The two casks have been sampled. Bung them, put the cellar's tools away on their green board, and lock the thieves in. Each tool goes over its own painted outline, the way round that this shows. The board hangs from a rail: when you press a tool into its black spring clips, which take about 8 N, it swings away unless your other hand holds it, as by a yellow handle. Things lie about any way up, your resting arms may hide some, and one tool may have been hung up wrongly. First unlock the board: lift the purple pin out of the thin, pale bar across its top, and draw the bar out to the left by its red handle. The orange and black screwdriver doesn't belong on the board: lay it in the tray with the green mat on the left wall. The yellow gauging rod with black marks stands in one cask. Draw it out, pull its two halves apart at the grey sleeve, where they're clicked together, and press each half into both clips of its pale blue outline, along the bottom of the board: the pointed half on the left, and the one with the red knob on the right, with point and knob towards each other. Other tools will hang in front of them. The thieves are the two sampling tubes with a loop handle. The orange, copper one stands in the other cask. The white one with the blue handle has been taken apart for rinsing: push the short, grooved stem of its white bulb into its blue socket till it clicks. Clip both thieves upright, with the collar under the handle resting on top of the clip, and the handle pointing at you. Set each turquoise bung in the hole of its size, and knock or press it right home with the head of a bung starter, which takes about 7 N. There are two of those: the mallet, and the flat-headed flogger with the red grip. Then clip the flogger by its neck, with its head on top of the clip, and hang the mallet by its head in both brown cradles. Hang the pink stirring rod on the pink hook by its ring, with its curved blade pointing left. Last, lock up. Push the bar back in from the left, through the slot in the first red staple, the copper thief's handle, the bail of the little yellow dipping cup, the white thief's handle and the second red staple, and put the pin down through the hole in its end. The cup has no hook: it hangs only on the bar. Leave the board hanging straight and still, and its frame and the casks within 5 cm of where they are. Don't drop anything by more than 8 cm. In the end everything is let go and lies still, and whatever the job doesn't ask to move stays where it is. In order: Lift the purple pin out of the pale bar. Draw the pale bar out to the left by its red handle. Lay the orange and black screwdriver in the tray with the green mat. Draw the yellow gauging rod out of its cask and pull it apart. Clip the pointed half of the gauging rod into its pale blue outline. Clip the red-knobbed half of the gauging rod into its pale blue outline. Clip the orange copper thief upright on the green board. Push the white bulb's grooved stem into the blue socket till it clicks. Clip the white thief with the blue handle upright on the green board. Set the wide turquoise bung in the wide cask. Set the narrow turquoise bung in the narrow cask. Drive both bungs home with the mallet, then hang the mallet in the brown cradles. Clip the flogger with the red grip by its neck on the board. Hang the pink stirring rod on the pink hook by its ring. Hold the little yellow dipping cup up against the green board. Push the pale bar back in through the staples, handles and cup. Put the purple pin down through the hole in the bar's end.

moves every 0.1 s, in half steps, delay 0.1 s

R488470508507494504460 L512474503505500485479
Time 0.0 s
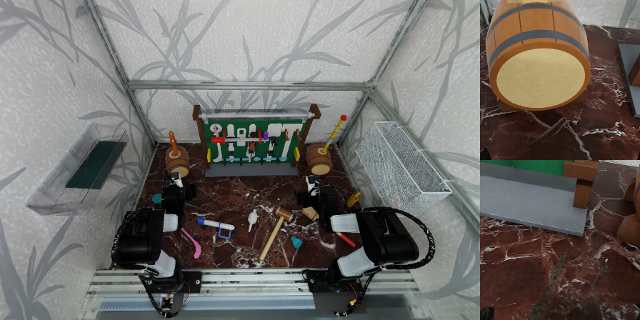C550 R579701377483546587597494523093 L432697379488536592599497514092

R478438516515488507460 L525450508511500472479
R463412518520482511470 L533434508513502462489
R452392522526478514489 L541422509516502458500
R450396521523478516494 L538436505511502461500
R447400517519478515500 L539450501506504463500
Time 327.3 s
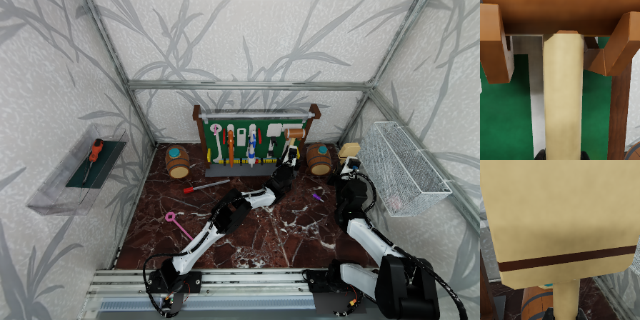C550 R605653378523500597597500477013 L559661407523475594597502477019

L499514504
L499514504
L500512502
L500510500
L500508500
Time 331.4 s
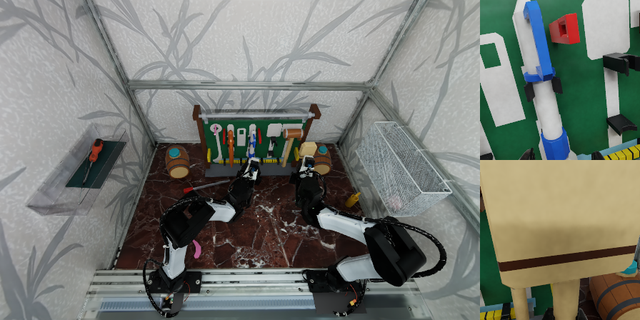C550 R566659383519502598598498481013 L514661387523486596596517480036

R449498501503510503490 L446470484502502509500
R432504503503508503490 L435480481499502512500
R447504500 L448476486502500509500
R452504505502506502490 L458472488503500507500
R447500508502508502490 L464478488503502507500
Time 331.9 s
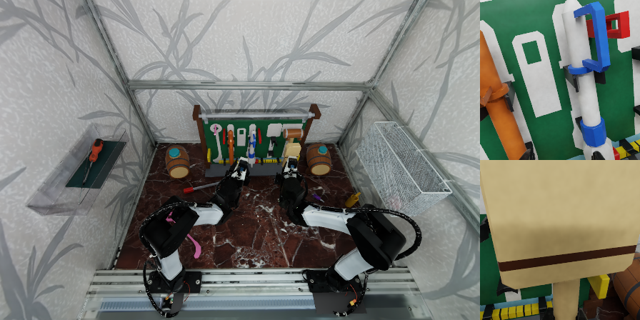C550 R552661383520502598598498480013 L503658385523489597596522480036

R438500512503506503490 L460484487500502508500
R438506521 L452494502504496499500
R454508533 L449508515506492491500
R476504544 L435520522504488484500
R489500547 L421524523502486480500
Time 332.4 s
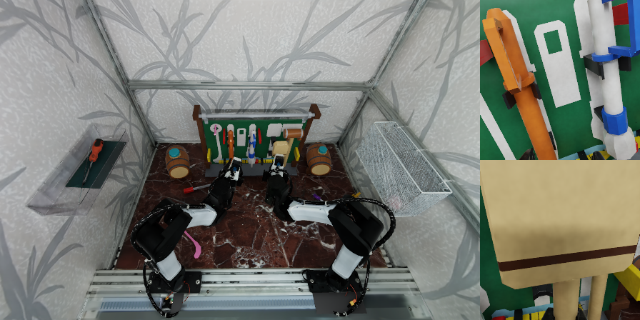C550 R540661389521500598598501479013 L494662386519492598596523483036

R498502545 L418514518503486478500
R505506534 L416506510506486475500
R503510521495500495490 L417506504506488475500
R500512510495498495490 L416510499505488477500
R498512508495498495490 L418508500505488477500
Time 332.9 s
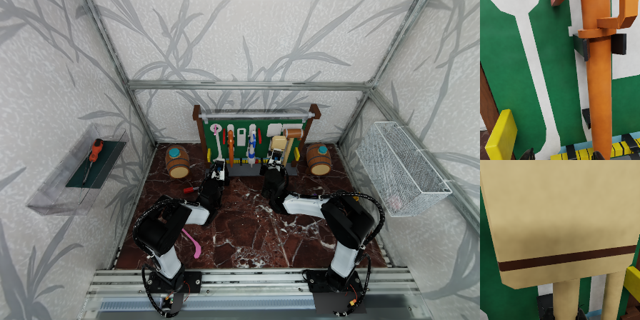C550 R540659393524499597597503476013 L478669389508495600599513492036

R498512508495498495490 L422506501508488475500
R498512508495498495490 L447496527505488477500
R498512508495498495490 L468486550504490480500
R499508506495498495490 L489476549505494485500
R500504502 L492474552506496491500
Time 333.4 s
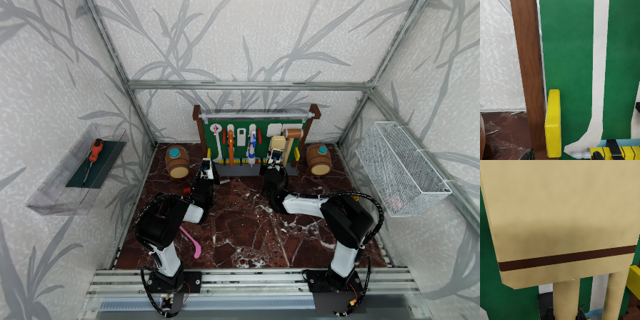C550 R539661394523500597597501477013 L466672393499496600600502501036

L492486545503498495500
L491494547
L494494534
R502496500 L495500521500500500500
R502496500 L495506513498500500500
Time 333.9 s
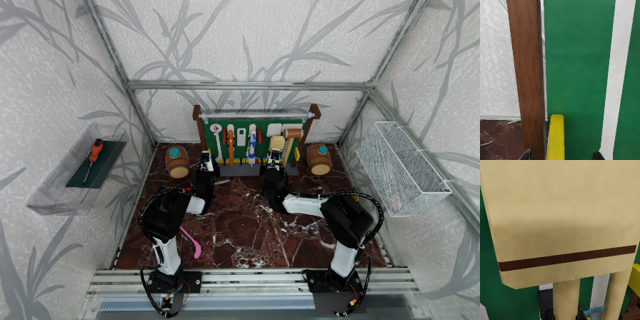C550 R539662394523501597597499477013 L465671401497496600600499503036

R502496500 L493508515498500502500
L493508515
L493506515500500500500
L495504513500500500500
L493502513500500500500
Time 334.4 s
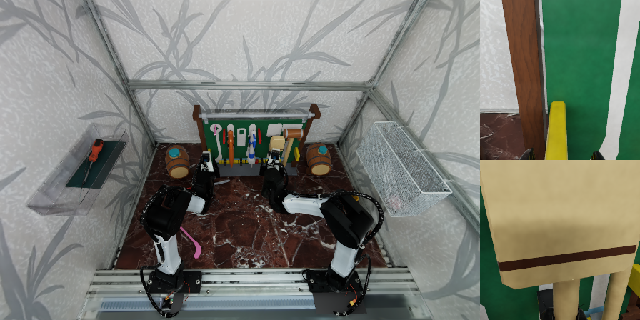C550 R539662394523501597597499477013 L465676402497499600600501503036

L493496513
L493492511
L496490509
L496486507
L496486507
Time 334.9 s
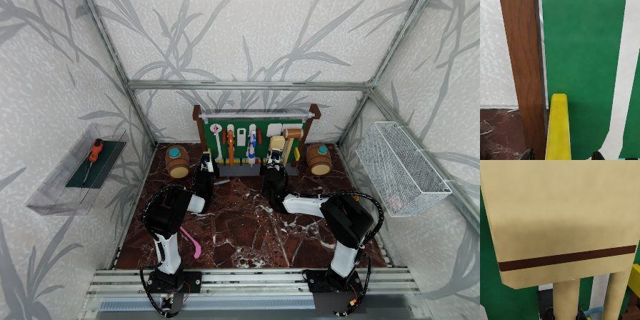C550 R539661394523501597597499477013 L465677403498501600600501502036

L496488507
L497492503
L498494502
L500494500
L500496500
L500496500
L500494500
L500494500
L500494500
L500496500
hold
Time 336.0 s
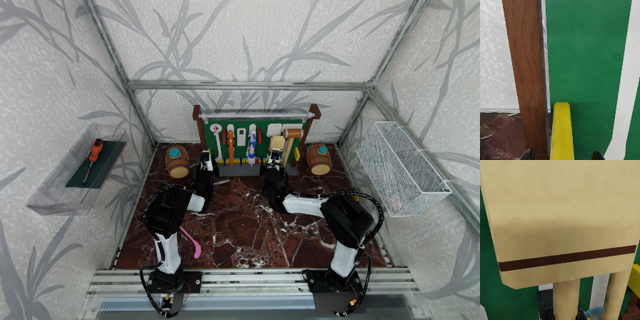C550 R539661394523501597597499477013 L464676404497500600600501503036

hold
hold
hold
hold
R500498508 L500500500500500500464
R500498516 L500500500500500500464
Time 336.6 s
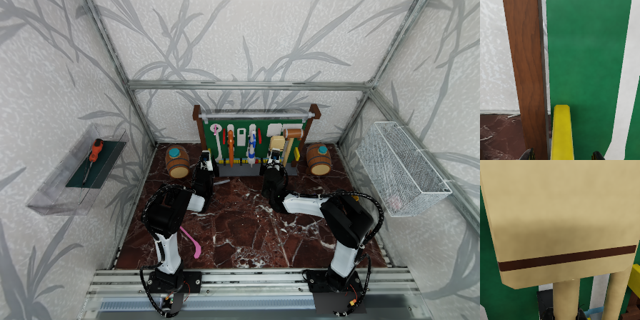C550 R539661394523501597597499477013 L464676404497499600600501503025

R498498516 L500500500500500500486
R496506518 L500500500500500500489
R494518517 L500500500500500500489
R494524519495498497490 L500500500500500500489
R493530521493498496490
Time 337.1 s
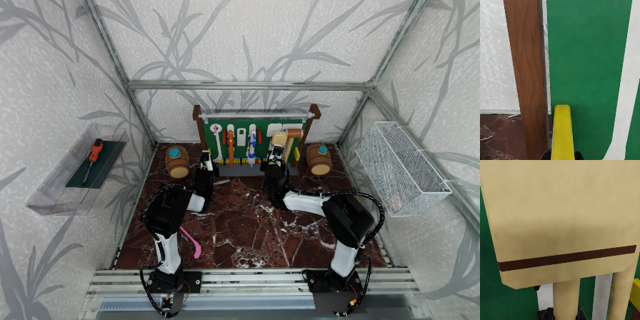C550 R540657397524498597597503476013 L464676404497499600600501503012

R491534523493498494490
R491536521491498494490
R491536514491498494490
R492534508491498494490
R490534506491498494490
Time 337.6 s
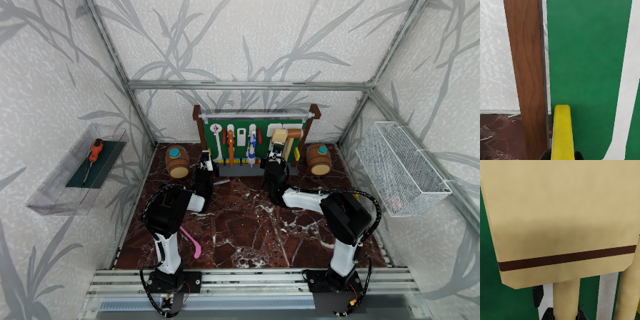C550 R540656400524497597597504476014 L464676404497499600600501503012

R492536506491498494490
R492536506491498494490
R493532505493498494490
R496522501495498497490
R498508500
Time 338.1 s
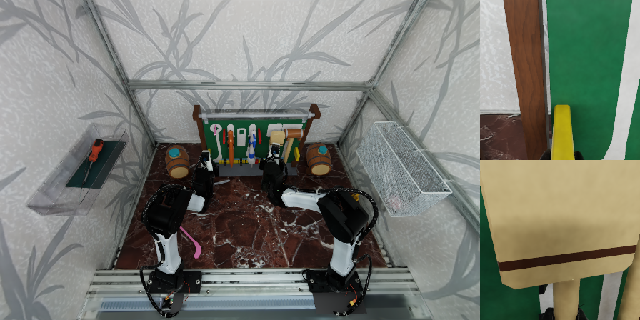C550 R539660401523500597597500477014 L464676404497499600600501503012

hold
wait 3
R502498502 L500500498
R503500507
R503498515 L500502498
R501498521
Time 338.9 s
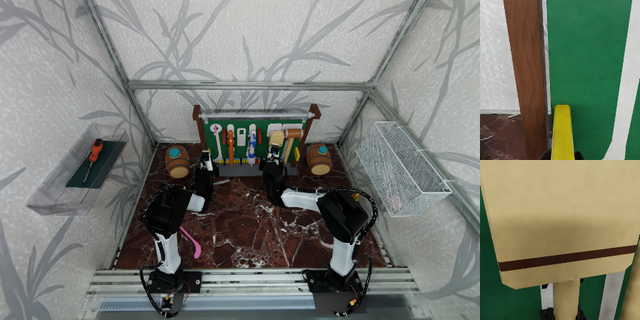C550 R539661401523501597597500477014 L464676404497499600600501503012

R499498524
R497500524 L502502498
R498500526 L503504497498500502490
R502500529 L503504497
R503500533 L503504497
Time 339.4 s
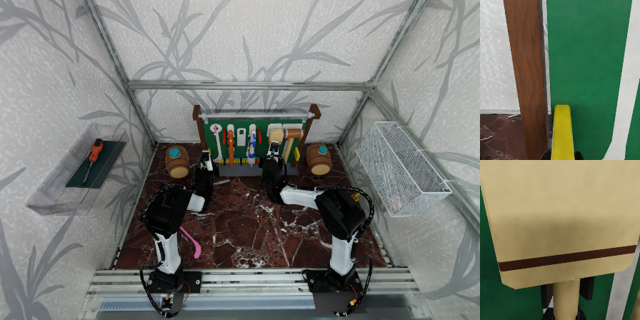C550 R539661405523501597597501477014 L464676404497499600600501503012

R504500538 L505504495
R504500530500498500507 L505506495
R501500523 L503506495
R501516523498496498500 L501506494
R501528523495496495500 L501506494
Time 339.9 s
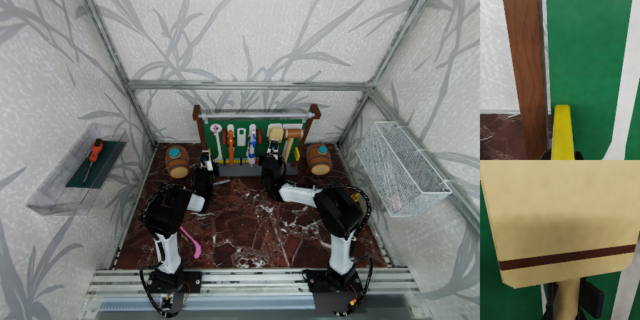C550 R539660407524500597597500476014 L464676404497499600600501503012

R501538521491496494500 L501506494
R501544521491496494500 L501506494
R500544516491496494500 L501504496
R500544510489498493500 L498502498
R500538508491498494500
R501532506493498494500 L498502500
R499528504495498497500
R500524502
R500524502
R500524502
R500524502
R500524502
R500524502
R500524502
R500524502
R500524502
R500524502497498497514
R500524502497498497513
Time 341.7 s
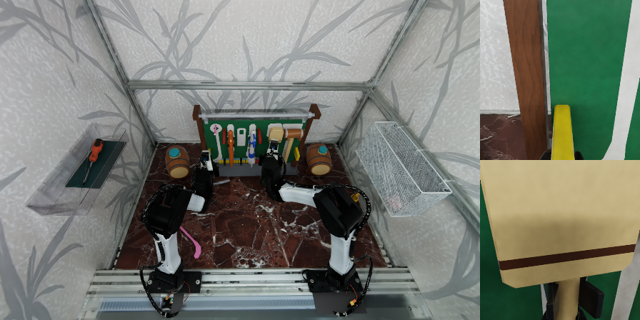C550 R539661407524500597597500476015 L464676404497499600600501503012

R502522500497500497508
R503512497
R503500497
R503496497
R500482484505502503500 L500500500500500500525
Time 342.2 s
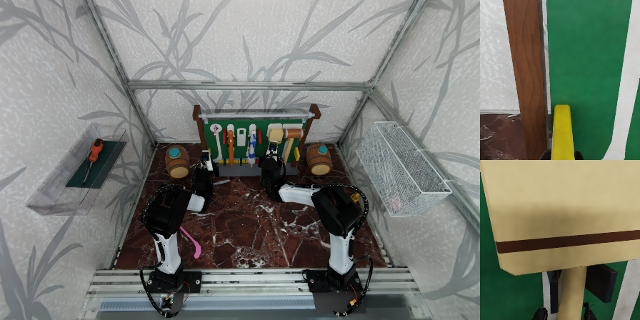C550 R539664407522502597597498478025 L464676404497499600600501503012

R497468469509502506500 L500500500500500500525
R492466453507502506500 L499484477507500497519
R491456441509502506500 L500460453515500495500
R489450440508502508500 L499470430510498494500
R492456445509504506500 L505478423505498495500
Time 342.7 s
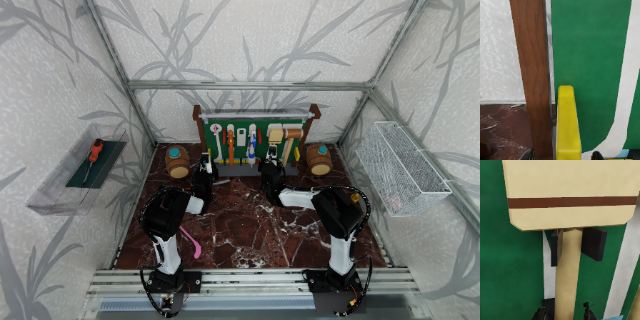C550 R538666402522503598598497478025 L463678400497504600600502503035

R500462465507506506500 L501488434492492488500
R503470478505506505500 L494498445479486483500
R505470487505506505500 L484504451470482479500
R505468489505506505500 L477514450464480477500
R505468489505504505500 L469524448461480475500
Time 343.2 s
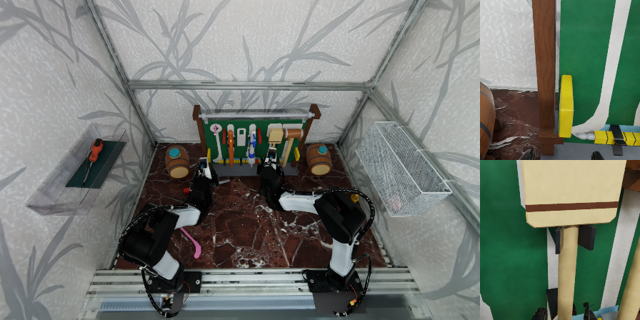C550 R537664398523502597597499477025 L463672386492512599600495508035

R503468488505504503500 L465526447461480475500
R502472490505502503500 L463528448459480474500
R501482494 L460530450456480476500
R500494498 L457538447452478475500
L450546441448478474500
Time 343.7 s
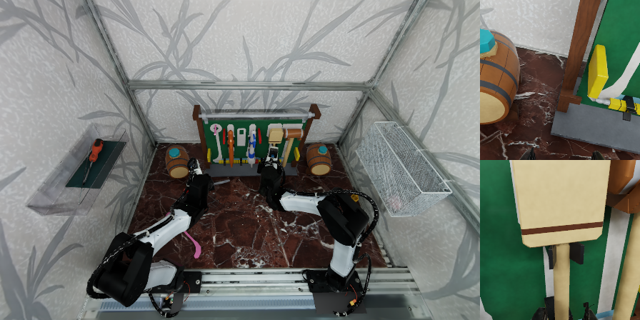C550 R537661396524500597597501476025 L457673377486534593597485520035

L447548435447478473500
L448546431447480473500
L451542427447480473500
L454540424447480473500
L456538422447480472500
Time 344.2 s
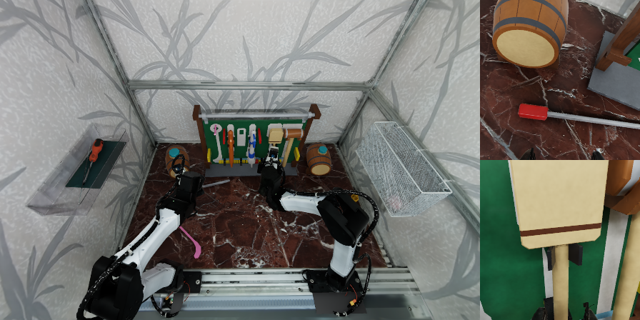C550 R537660396524500597597501476025 L445679364481565574590481540035

L457534418447482472500
L459532419447482472500
L465530420449482472500
L470530423449482472500
L472534426447482472500
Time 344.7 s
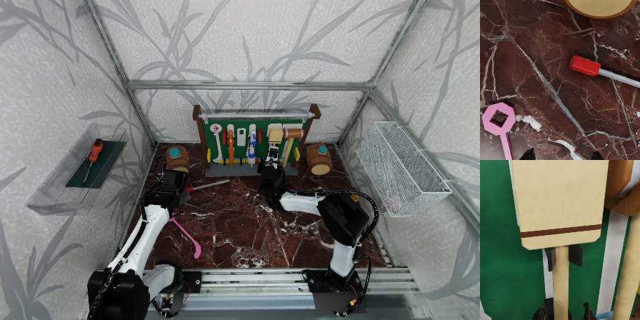C550 R537660396524500597597501476025 L435682351483584551581483556035

L476538433445482471500
L481542438445484471500
L491546449447484472500
L495548458447486472500
L502538472462490479500
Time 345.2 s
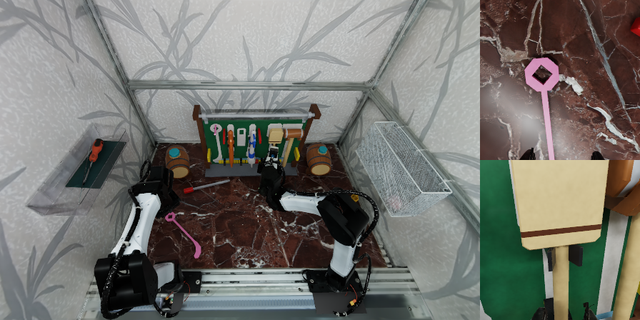C550 R537660396524500597597501476025 L429688340493598518569491571035

L504536480473494486500
L507532485484498490500
L505534489485498493500
L505538489483496492500
L503542488483496494500
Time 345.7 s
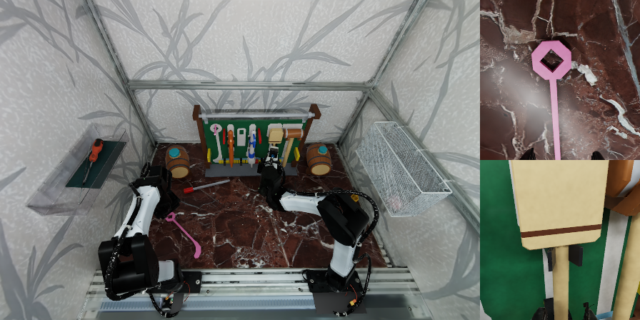C550 R537660396524500597597501476025 L429692339498599510568494573035

L502540490485496495500
L500540490487496495500
L502538492487496495500
L502534492487496495500
L502528492489496495500
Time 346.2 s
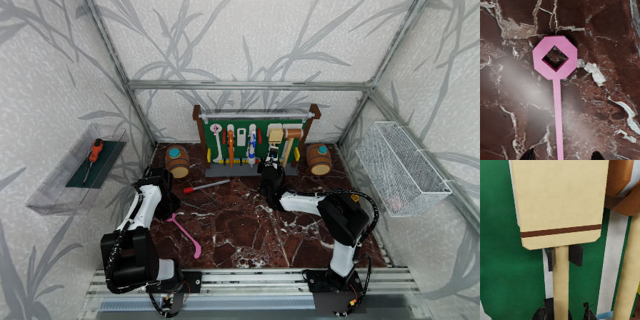C550 R537660396524500597597501476025 L429696338499600506568497573035

L500524492491496496500
L500522490491496496500
L502520490491496496500
L502520490491496496500
L502518492493496496500
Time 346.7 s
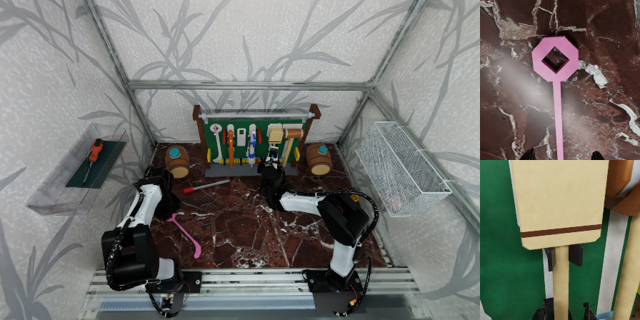C550 R537660396524500597597501476025 L429697338499600505568497574035

L501512494495496497500
L500504498
hold
hold
hold
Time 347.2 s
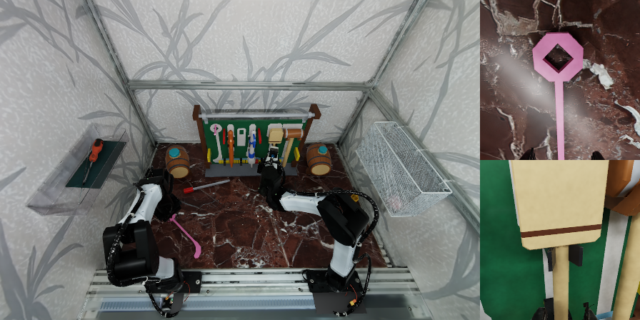C550 R537660396524500597597501476025 L429699338501600502567498574035

L500520498
L501540496500498502500
L501558496
L500558502
L498542510505498503500
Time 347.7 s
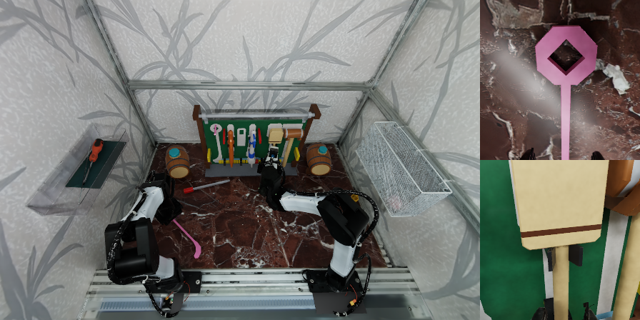C550 R537660396524500597597501476025 L430707335501600499565500576035

L497532514507500504494
L497526514507500504494
L497526512
L498524508
L498516508
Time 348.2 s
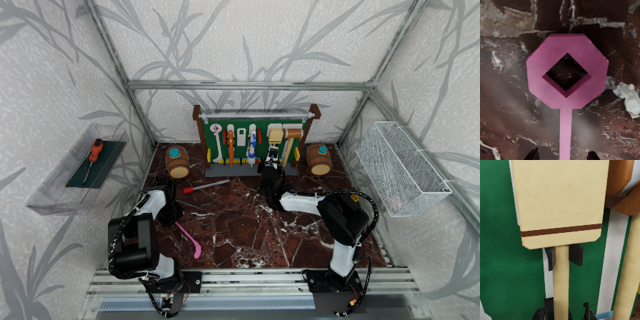C550 R537660396524500597597501476025 L430713336501600501565498576030

L499514506
L499516506
L500520502
L500520502
L499512504499502504494
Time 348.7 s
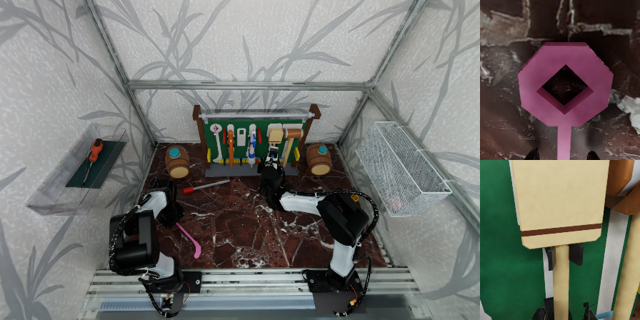C550 R537660396524500597597501476025 L430716337501600502564498576030

L497506503501502504494
L497502503
L497500503
hold
hold
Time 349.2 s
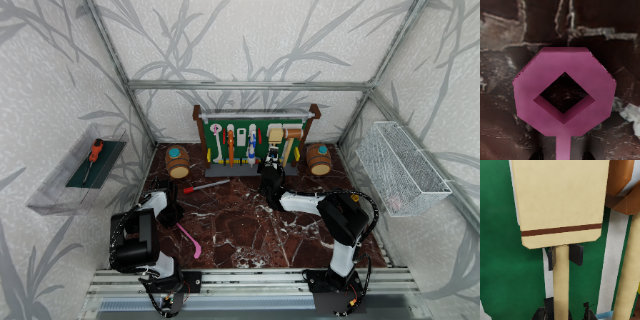C550 R537660396524500597597501476025 L430716337501600502564498577024

L498500500500502502475
L498500500500502502475
L500500500500502502492
L500500500500502502493
L500500500500502500493
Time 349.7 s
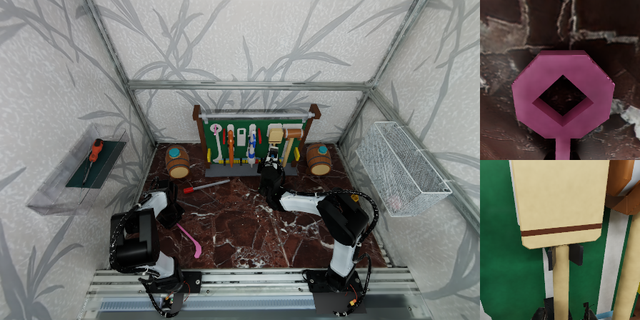C550 R537660396524500597597501476025 L430717337500600502565498576007

L498500500500502500493
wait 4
L496458518510500502493
L494418536518500504493
L496396534525504506493
L498392526527506508493
L513424499524510510493
